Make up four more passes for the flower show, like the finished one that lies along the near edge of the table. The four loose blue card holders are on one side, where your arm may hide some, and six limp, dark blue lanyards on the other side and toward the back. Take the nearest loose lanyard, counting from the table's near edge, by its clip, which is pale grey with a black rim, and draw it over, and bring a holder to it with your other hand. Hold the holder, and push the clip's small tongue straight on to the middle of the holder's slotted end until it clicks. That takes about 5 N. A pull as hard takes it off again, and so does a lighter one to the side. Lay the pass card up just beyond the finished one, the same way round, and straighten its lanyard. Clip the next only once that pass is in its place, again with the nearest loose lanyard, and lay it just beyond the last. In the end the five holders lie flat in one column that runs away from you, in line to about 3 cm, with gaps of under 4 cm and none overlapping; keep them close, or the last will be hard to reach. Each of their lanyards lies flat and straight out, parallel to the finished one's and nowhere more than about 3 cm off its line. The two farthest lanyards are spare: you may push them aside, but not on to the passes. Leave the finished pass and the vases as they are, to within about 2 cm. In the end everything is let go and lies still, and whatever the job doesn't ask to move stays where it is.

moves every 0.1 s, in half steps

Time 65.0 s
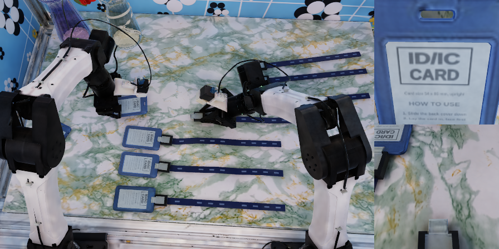C567 R504713346419559500505506600029 L446709352514599493508492401068

R452498535512504505490 L574476515518528503490
R463490536512504505490 L549480518516520504490
R467484535514504506490 L531490520514514504490
R468484531512502505490 L520492523514512506490
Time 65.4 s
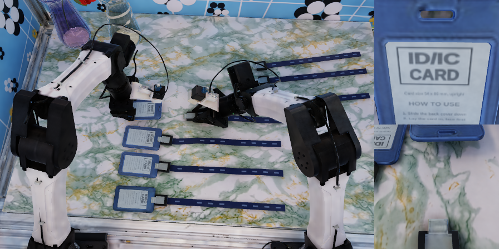C567 R500715348419559501505506600029 L455712351513599492499493400068

R469486528512502505490 L514494525516510505490
R470488526512502505490 L514492525516510505490
R478488523510502505490 L513482523516508504490
R484490522509502503490 L512482517514508506490
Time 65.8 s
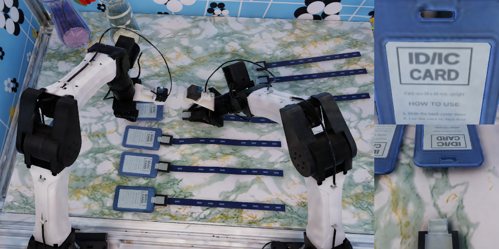C567 R497715349419559501505505600029 L456716353510599493497494400068

R488494522509502503490 L506482513512506507490
R489496520509502503490 L503486511513506509490
R491498519509502503490 L503484510511506507490
R491500519509502503490 L502488508510504505490
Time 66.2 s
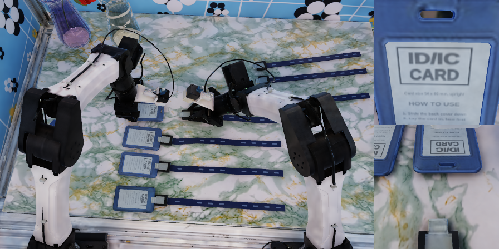C567 R496715349419558501505505600029 L456716353507600494496495400068

R491504519509502503490 L502492508509504503490
R493504519509502503490 L502492508509504503490
R493504517509502501490 L502492506509504501490
R495504516507502502490 L502492506509504501490
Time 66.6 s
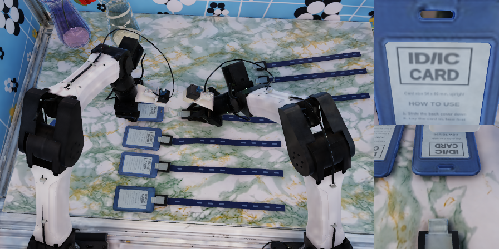C567 R496715349418557501505504600029 L456716353507600495495495400068

R495504516506502500490 L501492504509504501490
R495504516506502500490 L504492505509504501490
R495504516506502500490 L503492503507504502490
R496504514506504500490 L502492506507504502490
